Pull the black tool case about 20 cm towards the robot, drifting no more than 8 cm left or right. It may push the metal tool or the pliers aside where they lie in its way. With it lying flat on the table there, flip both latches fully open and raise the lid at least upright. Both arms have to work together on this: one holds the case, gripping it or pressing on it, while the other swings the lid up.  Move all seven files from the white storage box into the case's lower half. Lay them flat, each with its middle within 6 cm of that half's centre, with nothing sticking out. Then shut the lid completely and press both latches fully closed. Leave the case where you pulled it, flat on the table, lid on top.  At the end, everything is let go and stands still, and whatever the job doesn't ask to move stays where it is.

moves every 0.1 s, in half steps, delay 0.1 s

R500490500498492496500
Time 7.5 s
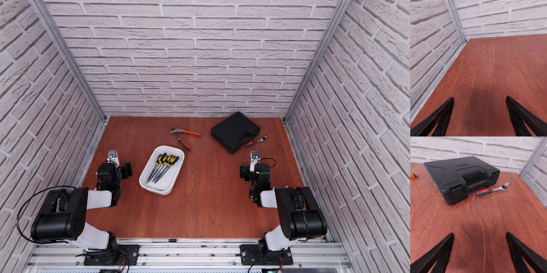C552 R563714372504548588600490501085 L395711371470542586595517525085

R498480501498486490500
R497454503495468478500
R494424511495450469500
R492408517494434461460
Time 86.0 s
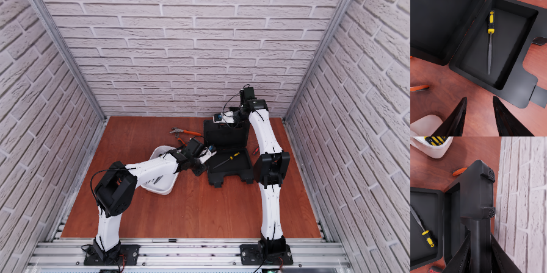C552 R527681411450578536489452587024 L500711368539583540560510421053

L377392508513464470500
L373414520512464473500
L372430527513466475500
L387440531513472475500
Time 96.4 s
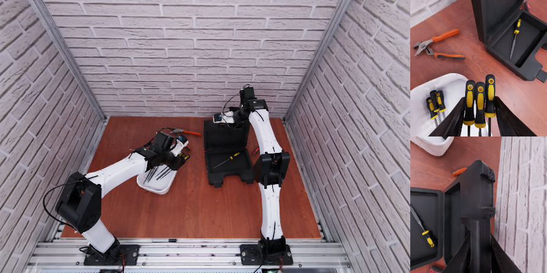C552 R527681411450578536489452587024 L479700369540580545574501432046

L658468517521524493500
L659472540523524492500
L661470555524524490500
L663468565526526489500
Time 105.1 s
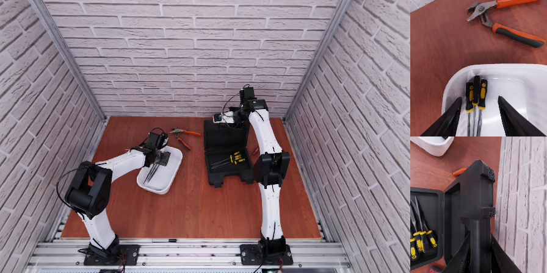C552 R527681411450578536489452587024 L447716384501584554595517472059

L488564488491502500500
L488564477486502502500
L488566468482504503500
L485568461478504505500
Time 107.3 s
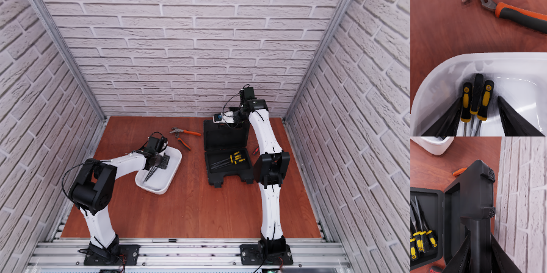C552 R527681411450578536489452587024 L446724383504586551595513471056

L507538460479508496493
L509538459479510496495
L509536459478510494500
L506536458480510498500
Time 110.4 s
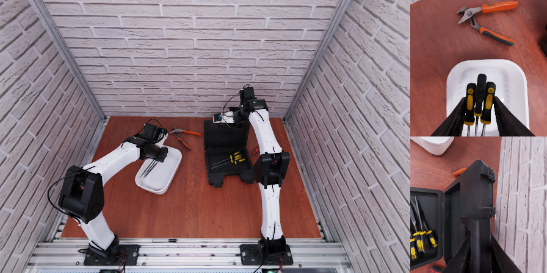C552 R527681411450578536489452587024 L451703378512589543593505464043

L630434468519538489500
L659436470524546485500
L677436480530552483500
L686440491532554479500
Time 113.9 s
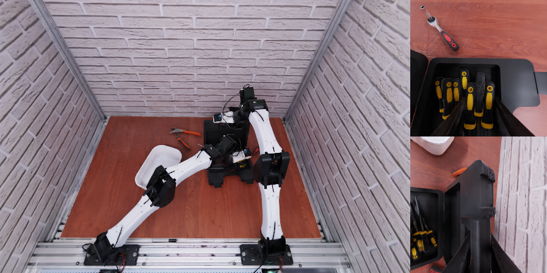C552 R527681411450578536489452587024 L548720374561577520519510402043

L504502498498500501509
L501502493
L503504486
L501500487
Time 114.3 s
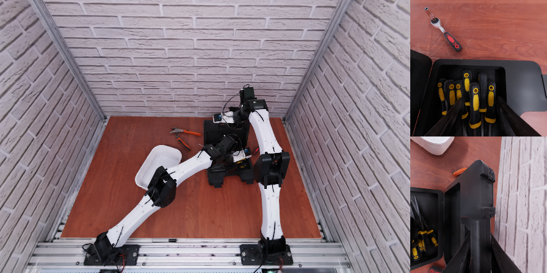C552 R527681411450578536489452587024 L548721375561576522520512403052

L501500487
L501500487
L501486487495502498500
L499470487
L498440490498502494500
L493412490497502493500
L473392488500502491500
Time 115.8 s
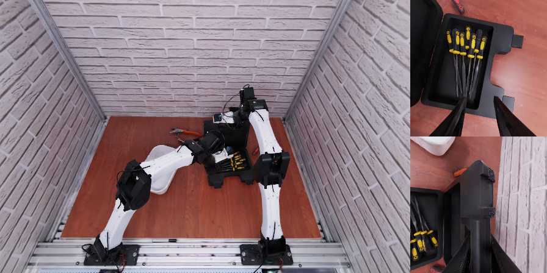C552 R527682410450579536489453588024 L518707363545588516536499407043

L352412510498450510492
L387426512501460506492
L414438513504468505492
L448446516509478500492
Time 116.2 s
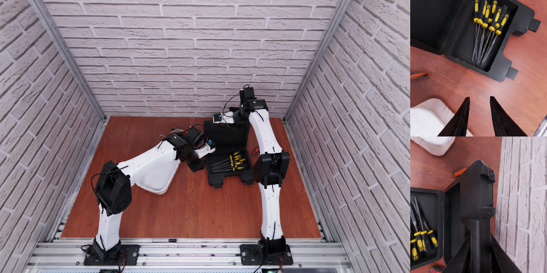C552 R527682410450579536489453588024 L498700361534593517555496416031

L469448518514486496492
L480446524517488493492
L485442526518490492492
L488440527519492489492
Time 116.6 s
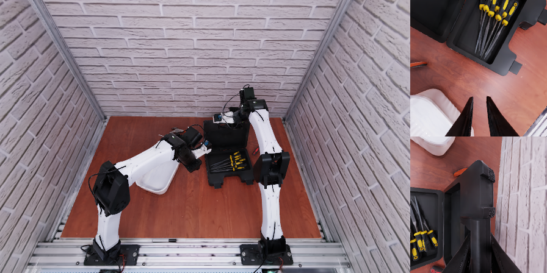C552 R527682410450579536489453588024 L494701360529594515558495419019

L489438529519492489492
L490444526518492490493
L497458523514494492495
L502478514508498494495
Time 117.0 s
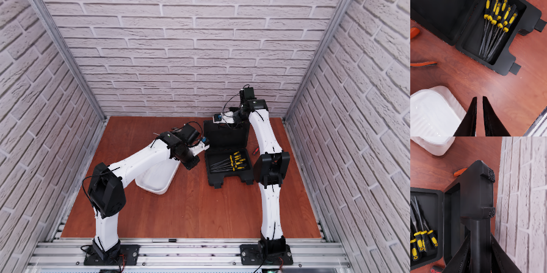C552 R527682410450579536489453588024 L492695362531593521560498420007

L503494507504500498495
L503500503
hold
hold
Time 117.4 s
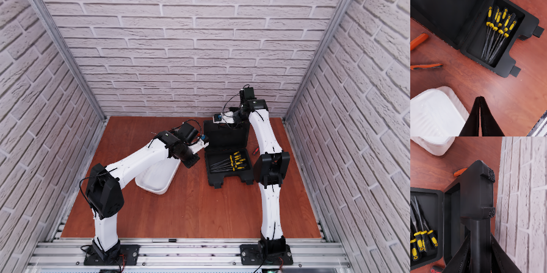C552 R527682410450579536489453588024 L492694363533591524561499421000

R503498486497500499500
R505498472493500499500
R512496436479500496500
R517494403465500495500
R519496387463500494500
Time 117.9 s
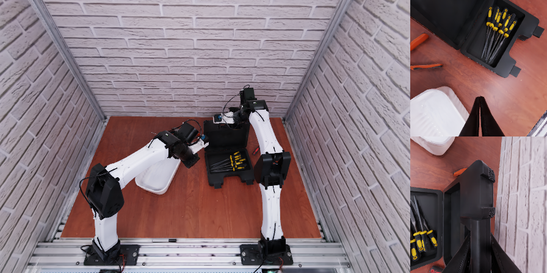C552 R527681410450579536488453587024 L492694363533591524561499421000

R519496378461502495500
R516498382468502496500
R516500395478504499500
R513500403487504499500
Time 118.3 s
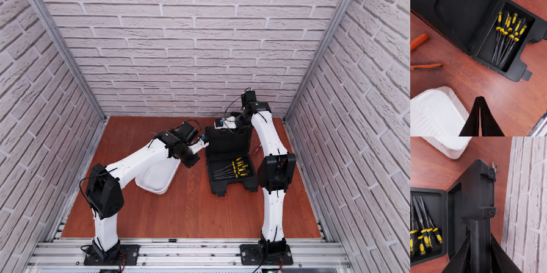C552 R529682399452582529486460591024 L492694363533591524561499421000

R513504409492504501500
R511510415498504501500
R510516417500504500500
R510528417502506499500
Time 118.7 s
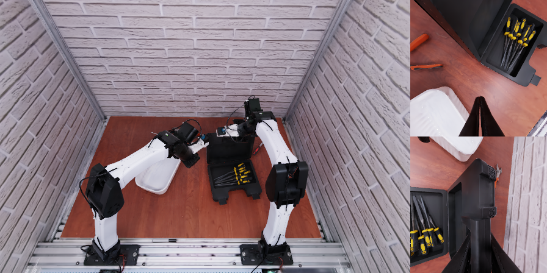C552 R531681389452581534487455588024 L493693363533591524561499421000

R510540417503506497500
R510554417503508497500
R509570415499508494500
R509586415498508494500
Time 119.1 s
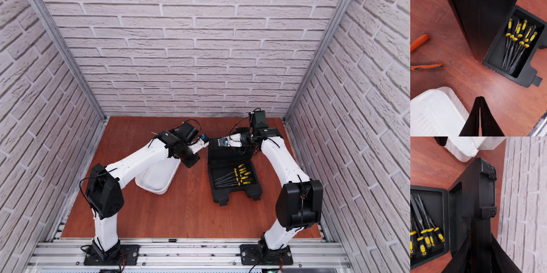C552 R532679380451573548488440579024 L493693363533591524561499421000

R509602415496508495500
R507612421491508493500
R504622429484508494500
R502620445471506493500
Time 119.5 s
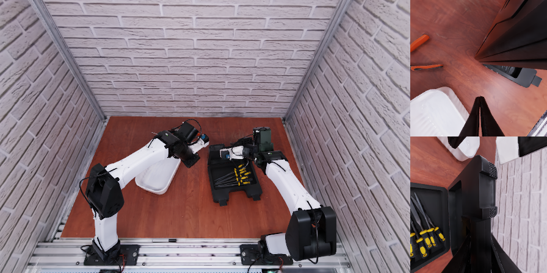C552 R534679372452561563491425566024 L493693363533591524561499421000

R500618454462506493500
R500618461457504490500
R502618460455504491500
R501620458455504491500
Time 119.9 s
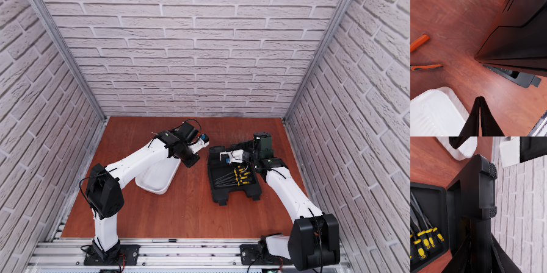C552 R534679371452557566492421561024 L493693363533591524561499421000

R501620458454504489500
R503620457454504489500
R503620457452504490500
R503620457452504490500
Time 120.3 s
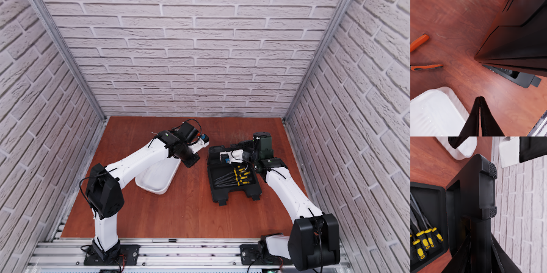C552 R534679371452557567492421561024 L493693363533591524561499421000

R503620457452504490500
R504618455452504490500
R507616451452504490500
R507616447450502491500
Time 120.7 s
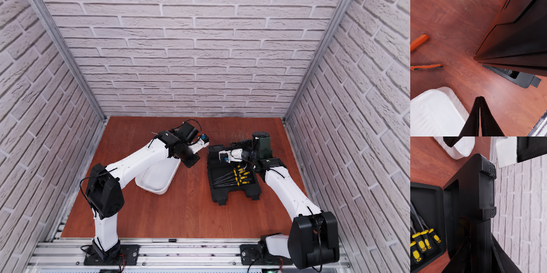C552 R533679373452555568492420559024 L493693363533591524561499421000

R507616447450502491500
R507604451455502491500 L488498498
R507590456460502493500 L477496497
R505556467473500494500 L467494495
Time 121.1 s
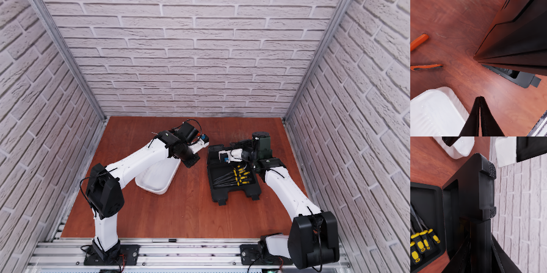C552 R533679373452555569493420559024 L493693363533591524561499421000

R504524479486500497500 L460490493
R504514485490498498500 L470482491
R503504492496498500500 L483470492507502495500
R502504499500498500500 L492468492506504493500
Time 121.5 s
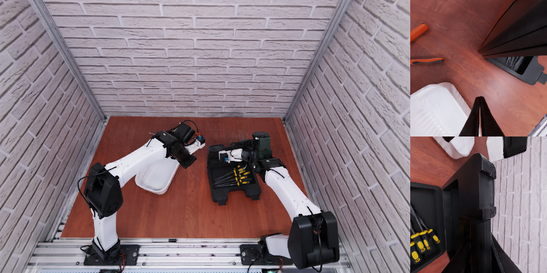C552 R533679373452555569493420559024 L488696364530593522562499422000

R501506506504498500500 L495472493506504493500
R499506513509500500500 L498474494504502494500
R497508519512500502500 L498474494504502494500
R497512523512500502500 L498476496504502494500
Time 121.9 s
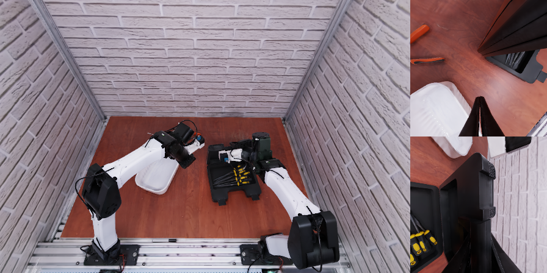C552 R533679374452552571493417556024 L487695363531592523562499421000

R496514526512500502500 L498484496
R497518528512500502500 L499494498
R497522523509500500500
R499526522508500499500 L503504501
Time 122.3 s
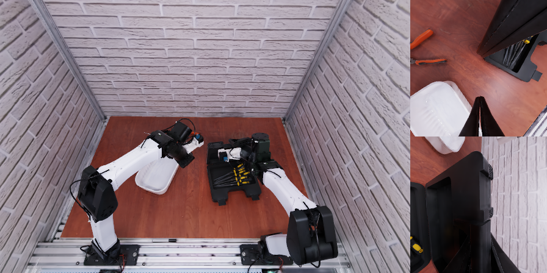C552 R532678378451543576494412546022 L487692363533591524561499421000

R498532520506500499500 L501504502
R499534518504500498507 L501504502
R502536514501500497500 L501504502
R506536508 L501504502
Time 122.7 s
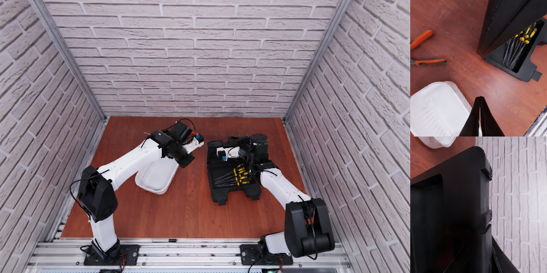C552 R530677382450535579495407537020 L487692363533591524561499421000

R505538502490502498507 L501504502
R507540497488502497500 L500504500
R507540495486502497500 L500504500
R507540495483502496500 L500504500
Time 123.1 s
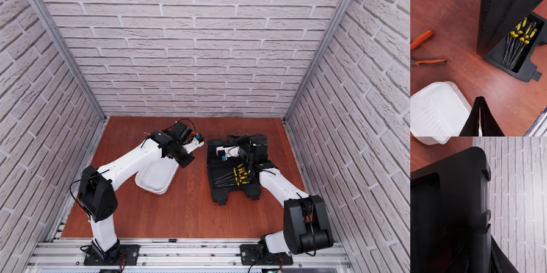C552 R530677384450531581496406534019 L487692363533591524561499421000

R507540495483502496500 L500504500
R507540495483502496500 L500504500
R507540495483502496500 L500504500
R507540495485502496500
R507540495485502496500 L500504500
R507540495483502496500
R508540492483502496500
R508540492483502496500
R508540492483502496500
R506540493483502496500
R506540493483502496500
R506538493486502497500
R507538495486502497500
R505526496488502498500
R501514497493500499500
R501508493493500499500
R503502486490500498500
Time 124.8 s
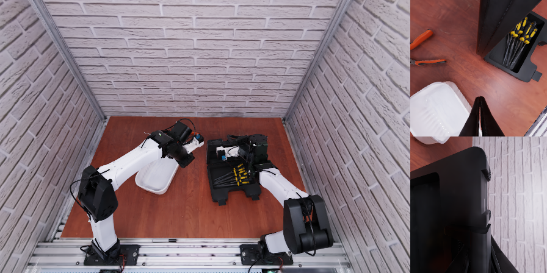C552 R530677384450531581496406533019 L487692363533591524561499421000

R506504473481500495500
R509506461472500495500
R512508447465500494500
R515510439460500493509
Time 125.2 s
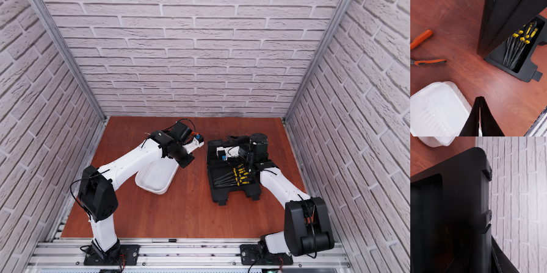C552 R531677382450537578494408539020 L487692363533591524561499421000

R517514427461500495500
R519516418461500495500
R518520411461500495509
R518524410462500497500
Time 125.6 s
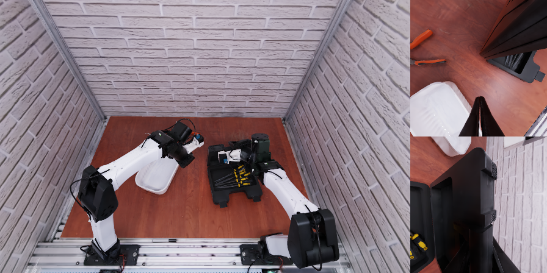C552 R532679374451550572491415552022 L487692363533591524561499421000

R519532407464502498500
R520542406467502499500
R520554404470502500500
R519566403468502501500
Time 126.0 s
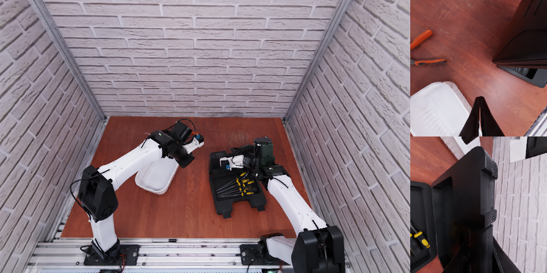C552 R534679364452555568489419557023 L487692363533591524561499421000

R515572409465502500500
R515580413462504499500
R512580427461504500500
R512580436459504500500
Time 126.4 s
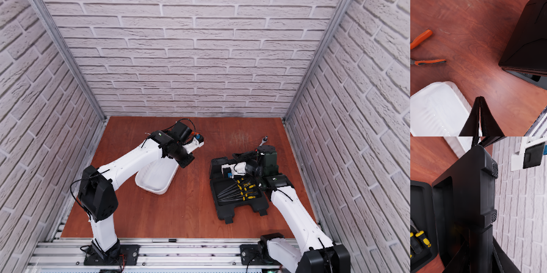C552 R535679359451552570489417554023 L487692363533591524561499421000

R510578443456504499500
R511578445456504499500
R511578445456504499500
R511578445456504499500
R511578445456504499500
R511578445456504499500
R511582445456504499500
R509586446456504499500
R510590448456504499500
R512594447456504499500
R500500500500500500500
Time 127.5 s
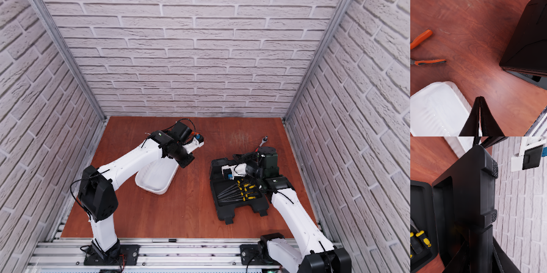C552 R535679358451552570489416554023 L487692363533591524561499421000

R500500500
R502498499
R503504497
R504502494
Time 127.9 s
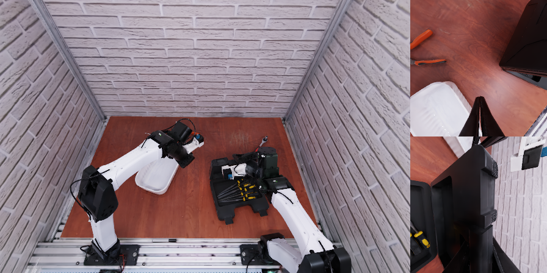C552 R535679358451551571489416553023 L487692363533591524561499421000

R504500494
R504500494
R504500494
R504498494
R504500494
R504500494
R502498495
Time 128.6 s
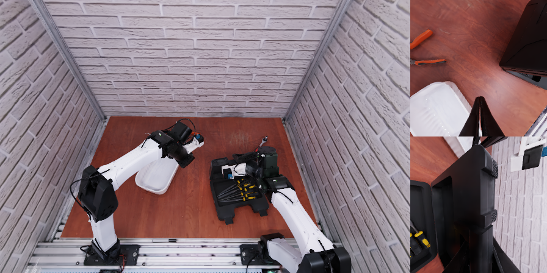C552 R535679358451552570489416554023 L487692363533591524561499421000

R501498493
R500496496
R500496496
R500498496
